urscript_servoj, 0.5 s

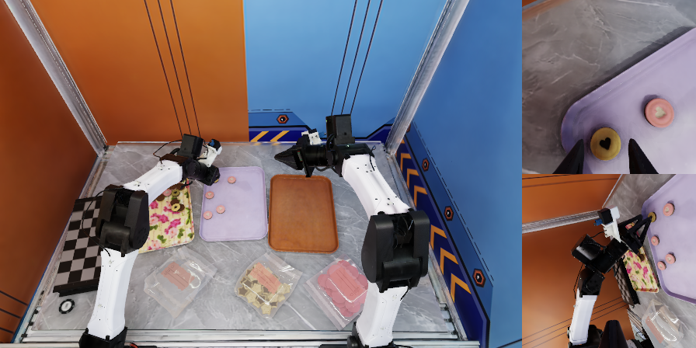R joints 7 108 95 -31 -56 58, 457 -114 258, 32 87 -38, -23 -32 -92, 0. L joints -16 139 113 -28 10 12, 577 113 43, 52 -31 -80, -52 -85 0, 37. Camera -128 -62 881, 64 0 -77, 0 -100 -1
servoj([0.1148, 1.8863, 1.6614, -0.5423, -0.9739, 1.0182]) # right
rq_move(255) # right
servoj([-0.2767, 2.4218, 1.9720, -0.4926, 0.1723, 0.2131]) # left
rq_move(153) # left

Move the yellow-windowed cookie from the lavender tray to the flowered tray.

servoj([-0.2781, 2.4415, 1.9156, -0.4364, 0.1686, 0.2108]) # left
rq_move(152) # left
